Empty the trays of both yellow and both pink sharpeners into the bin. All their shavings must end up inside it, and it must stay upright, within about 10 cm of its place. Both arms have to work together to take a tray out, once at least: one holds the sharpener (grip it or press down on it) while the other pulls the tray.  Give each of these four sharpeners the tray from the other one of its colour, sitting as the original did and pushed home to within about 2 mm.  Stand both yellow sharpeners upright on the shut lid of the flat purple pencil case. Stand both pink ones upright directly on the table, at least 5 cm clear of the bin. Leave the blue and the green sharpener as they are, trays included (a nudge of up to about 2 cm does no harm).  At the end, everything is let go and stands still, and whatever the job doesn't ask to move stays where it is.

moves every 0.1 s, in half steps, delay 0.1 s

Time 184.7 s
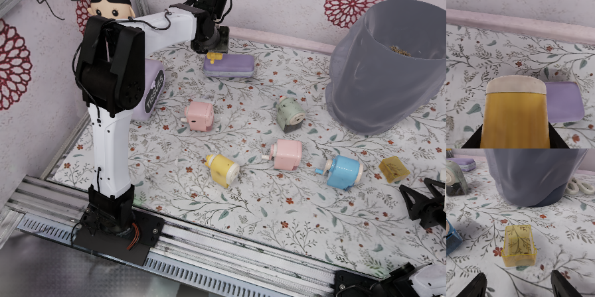C558 R611660322475535590596502526065 L489642431510573567599498488047

R496496507507496502500 L498516536520486502490
R494498506504496505500 L500506535520488502490
R491500505502496508500 L503496537520488502490
R489502504501496510500 L503494537520488502490
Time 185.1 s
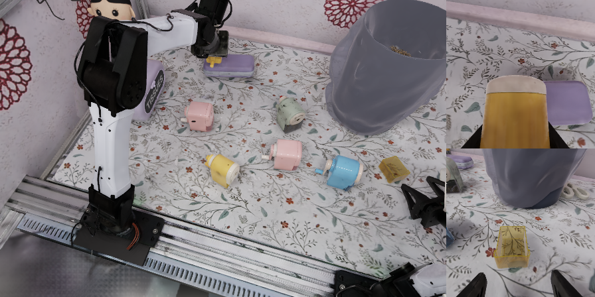C558 R612659323476534591596497527065 L488645431509574567599498490047

R488502502499496511500 L502494535520488502490
R492500500500498508500 L502494535520488504490
R496500499 L502492533518490503490
L500486527517492501490
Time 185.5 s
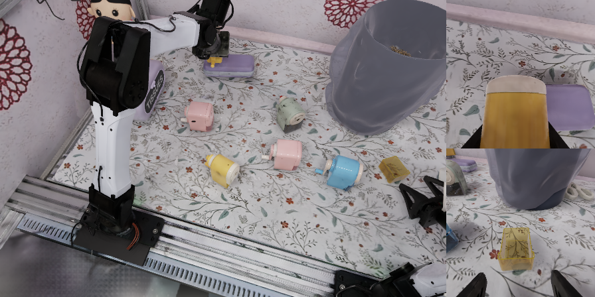C558 R611660324474532591596500528065 L489647432507572569600499491047

L499480523515494500490
L497478518512496498490
L499486509506498498490
L499492502
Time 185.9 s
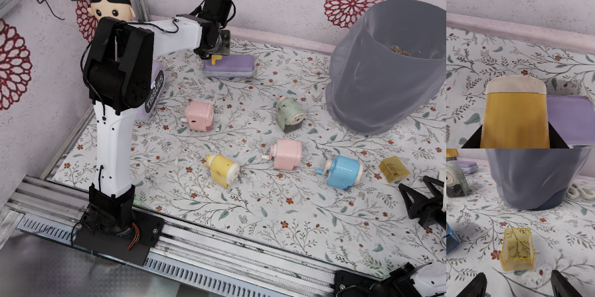C558 R611660324473532591596501528065 L489646436504568573600500494047

L500496500
hold
L501496498
hold
L501496498
L502496499
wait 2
L502496499
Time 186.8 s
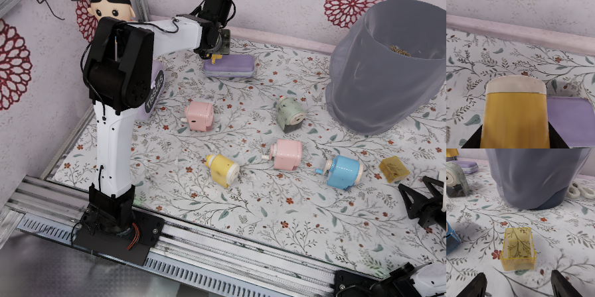C558 R611660324473532591596502528065 L489645436504567574600500495047

L502496499
hold
hold
hold
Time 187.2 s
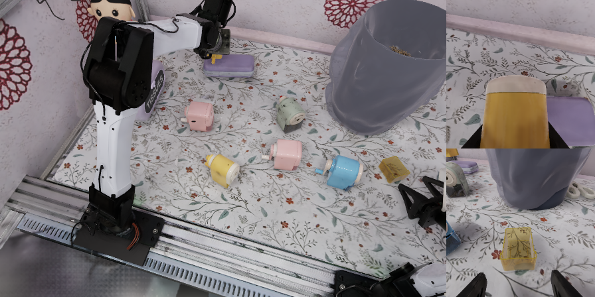C558 R611660324473532591596502528065 L489645436504568573600500494047

hold
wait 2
R500508506 L499502504500502500490
R497518511 L499508509500504500490
R496534520499498498500 L499516511
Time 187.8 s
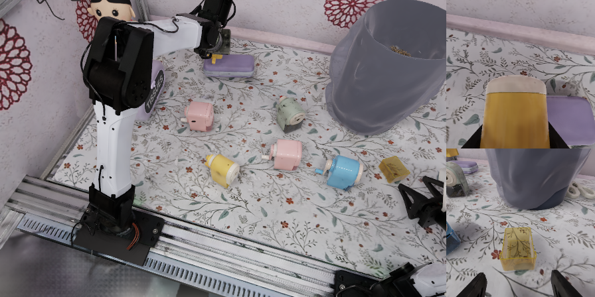C558 R611660324473532591596502528065 L489645436505568573600499494047

R491544526499496498500 L497526511501504502490
R492538528 L495532512
R496524526500502494500 L495538510
R502508527501504491500 L494542506
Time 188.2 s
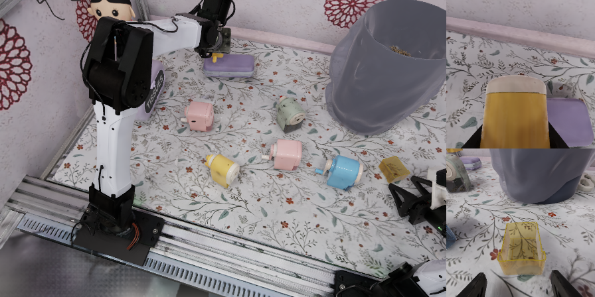C558 R608667328468532589595505532065 L490644436507567574600498493047

R503502524501506491500 L492544502497502505490
R505502515500506494500 L492544500495502506490
R504502507499506496500 L491546499495502506490
R505504503499506498500 L489546497495502506490
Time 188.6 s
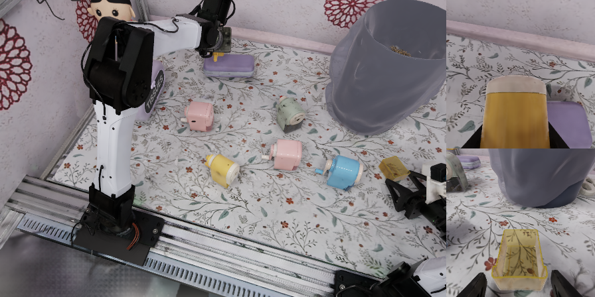C558 R608667331469531590595502532065 L490644437508566575600497493047

R502504499 L489546497494502508490
R499506498 L491542497494502506528
R499506498 L496526499497502505528
R499506498 L498508499499502502522
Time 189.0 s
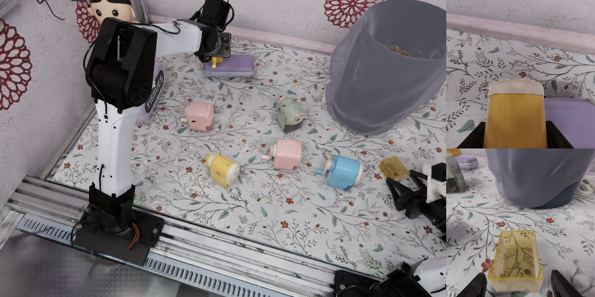C558 R609667331470531590595501531065 L489649437507567574600499492063

L499506496
L498494494
L498480494
L498442494
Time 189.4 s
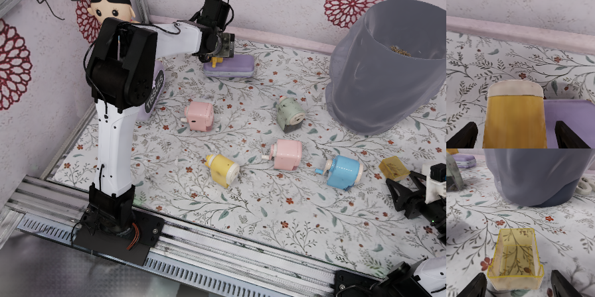C558 R609667331471532590595501530065 L489649437507567574600499491074

L499400496
L501366496501502498500
L499354484501506498500
L495386451500522500500
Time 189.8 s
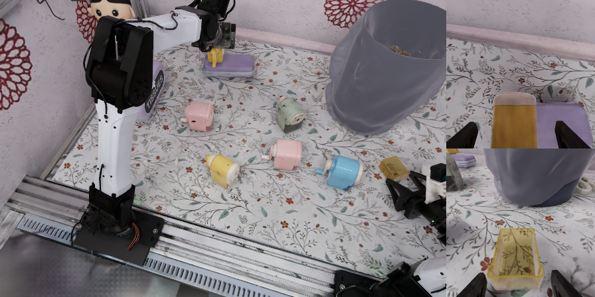C558 R609667331471532590595501530065 L490640439507567574600500491074

L494414425498536501500
L495454389498560501500
L501486366498578501500
L509502345500596500500
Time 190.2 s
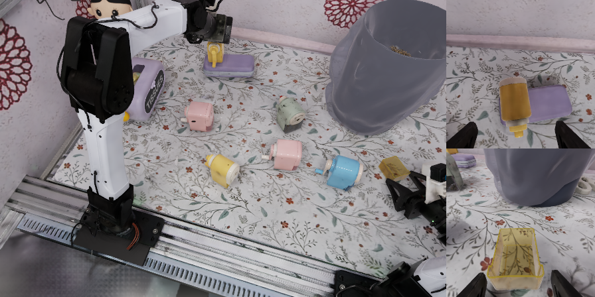C558 R609667331471532590595501530065 L488631427519569570596500473074

L520498339505610494500
L528490332508618491500
L533488327509624489500
L532494319508626491500
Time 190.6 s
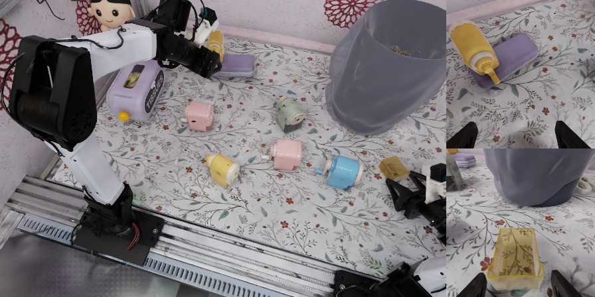C558 R609668331471532590595501530065 L485636402549572550573498432074

L528504305504628493500
L519514295500628494500
L512516287498628492500
L506516289496624493500
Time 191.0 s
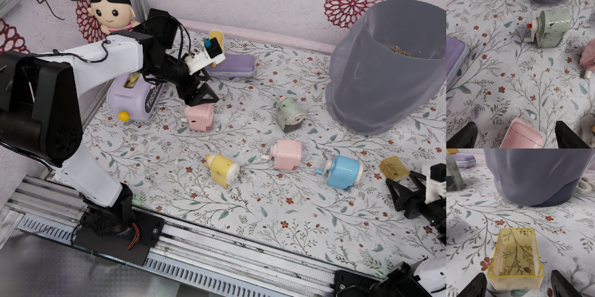C558 R609668331471532590595501530065 L486639377569571515522499402074

L502514288494620494500
L500510310492606494500
L496510330488590493500
L492504371486564496500
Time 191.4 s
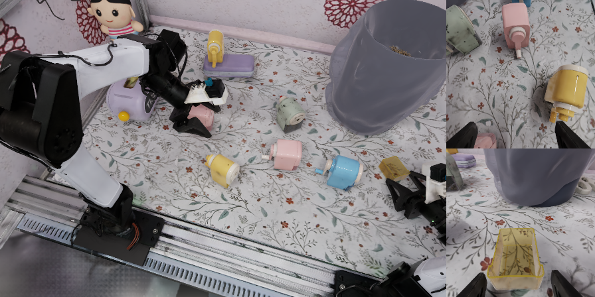C558 R609668331471532590595501530065 L486643354567571479467503406074

L490500400484546496500
L493492431484526496500
L493490450482514497500
L496488459483506499500
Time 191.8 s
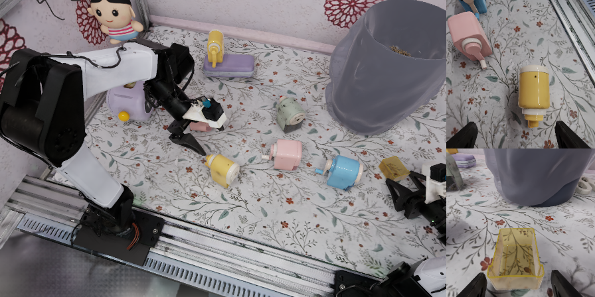C558 R609668331471532590595501530065 L485645344561571465446504416074

L497486463481504500500
L498488465481502500500
L498486465481502500500
L497488470484502501500
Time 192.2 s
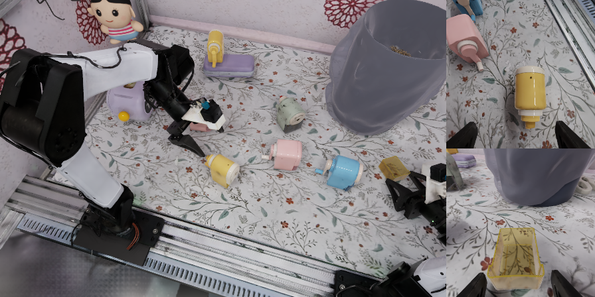C558 R609668331471532590595501530065 L485644343561570463445503417074

L497492476485500500500
L497494484492500500500
L498496492
hold
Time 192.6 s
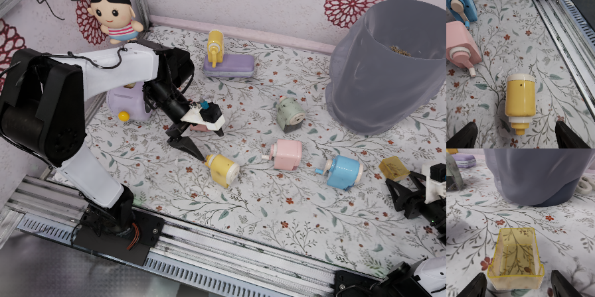C558 R609668331471532590595501530065 L484643340561568458444498417074

hold
hold
hold
R500498500500500500468 L507512496
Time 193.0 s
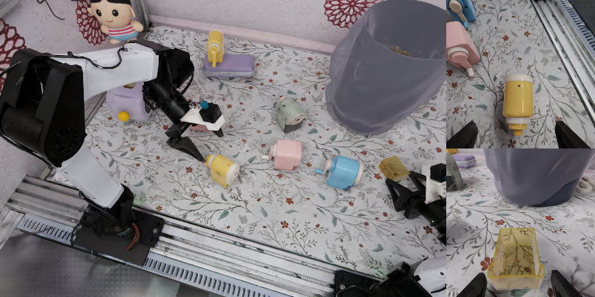C558 R609668331471532590595501530065 L484643339560567457444497417074

R500498500500500500468 L516524491
R500498500500500500482 L531550480502502499500
R500498500500500500487 L545568478
R500498500500500500487 L543576489506498498500
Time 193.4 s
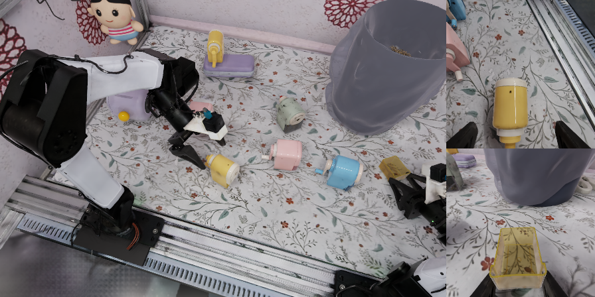C558 R609668331471532590595502530047 L486648334558567454442495419074

R500498500500500500487 L537576505507494496500
R500484500 L527562521507492496500
R500472500 L520548523507492496500
R501436502 L518526524507494496500
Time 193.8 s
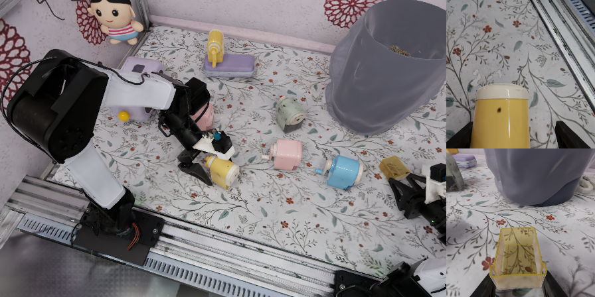C558 R608667331471532590595502530047 L489659331557568453441494419074

R502408501 L515512521507496496500
R502384501 L512506517505496496494
R502378501 L508504512504496499494
R489392497492498509490 L507504510502496499486
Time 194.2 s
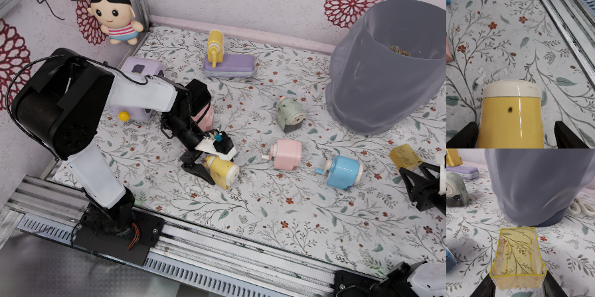C558 R609651331473530591595496530047 L490661332559568456442497419071

R475408495489496512490 L505504509502496499489
R437444492487490512490 L504504507500498500465
R410468492488486510490 L504504505500498500470
R384490491487482506490 L501504504500498500483
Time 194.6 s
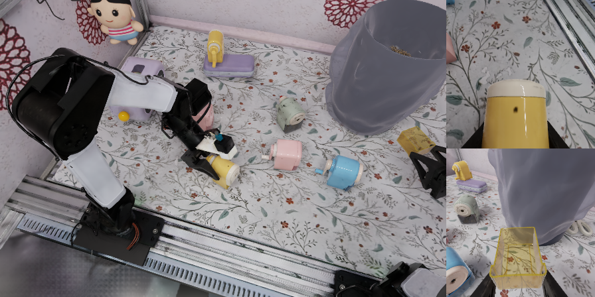C558 R603635332468531590594497535047 L491662333560568457443498418047

R376504492487484504490 L501504504501500502483
R374510493487484504490 L499490504501500502483
R379510495488488502490 L497474505
R387506501490490501490 L503438518502502501490
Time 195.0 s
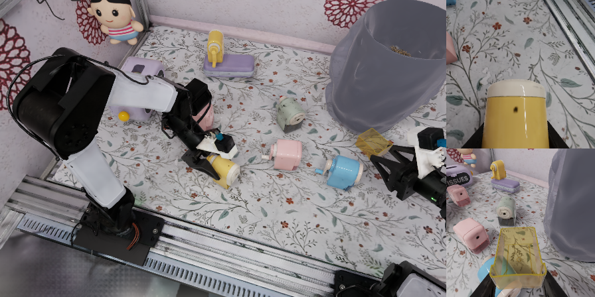C558 R579634330451534581586500552047 L491662333560567456443497418047

R391502506491494499490 L511402530502506501490
R395496513495496497490 L528368552504512499490
R397488519499498496490 L532354563502518499490
R398484523503500497490 L526368557497518503490
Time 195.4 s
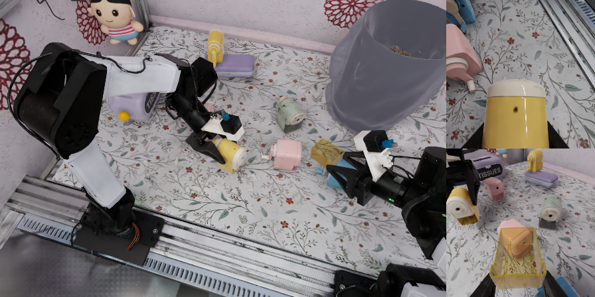C558 R555637327438540567575504566047 L496648341560568457441501419047

R397480527506500498490 L513386544492518507490
R404476536508502500490 L496418516490516509490
R410462542513504502490 L490438503492512507490
R430440557518510505490 L482462489492508507490
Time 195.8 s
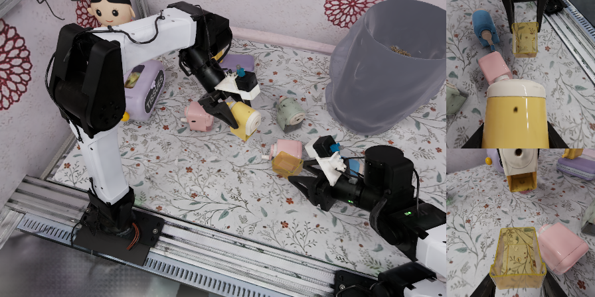C558 R534643324432549555566508575047 L503632352557567453435502424047

R445424567524512509490 L481476487494506506490
R463426570524514509490 L483482491497504505490
R472434565522514510490 L486486496
R482442551519512509490 L489484499
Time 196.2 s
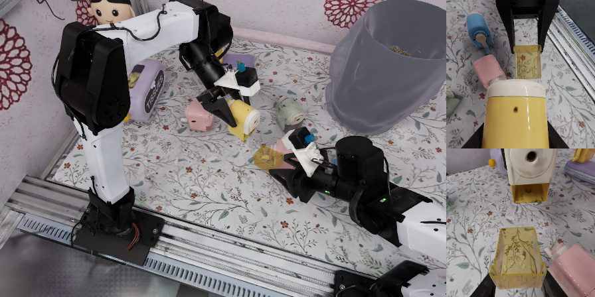C558 R525641329432549555565507575047 L502630350554567449434497425047

R490446541519510509490 L492484500
R496448535519510509490 L492488500
R495450531517508509490 L493492498
R495450531517508509490 L495496497
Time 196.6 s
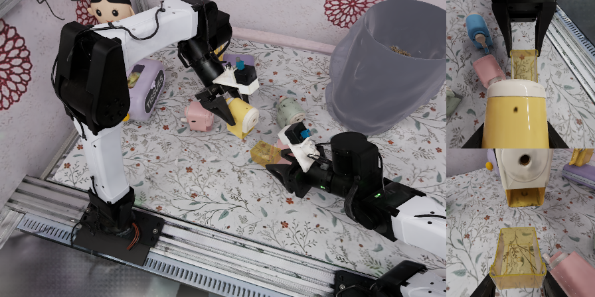C558 R524640331433549556566506575047 L501628350553568449433497426047

R495452531517508509490 L499496498
R496456526515506508490
R497468518512504505490 L502496501
R499484509507502502490 L502496501
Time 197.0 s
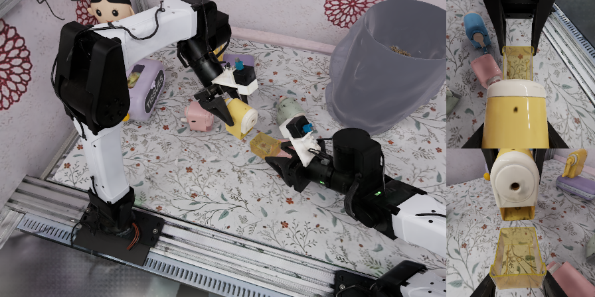C558 R524635334433543560568504573047 L500628350553568449433496426047

R501496504
hold
hold
R499504498
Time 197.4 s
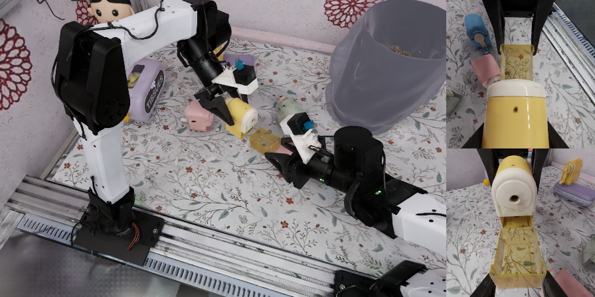C558 R523634334433541562568503573047 L501628350553568449433497426047

R499504498
R499504498
R499504498
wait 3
R498508501497500497490
R495516504496500495490
R488508508
R485496513
R486480515
R490476514502502501490
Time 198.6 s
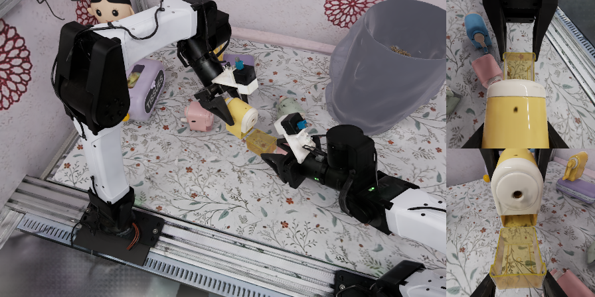C558 R521635336433543560568503573047 L501628350553568449433497426047

R494482508
R497490505501500502490
R499492502
R501490502
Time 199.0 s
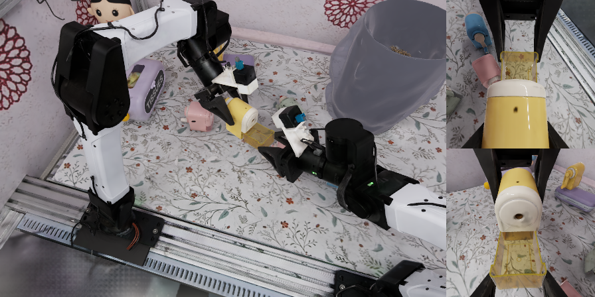C558 R520631337433541562568501573047 L501628350553568449433497426047

R501490502
R501490502
R501492502
R501492502
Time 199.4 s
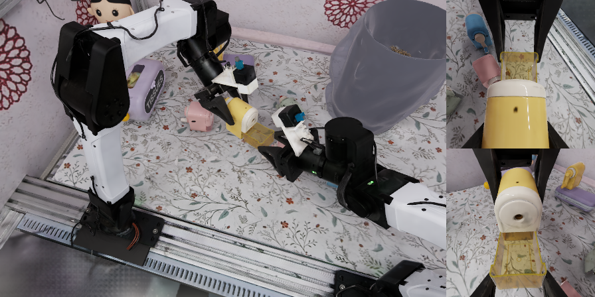C558 R520631337433541561568502573047 L501628350553568450433497426047

R502492501
R501492502
R501492502
R501494502
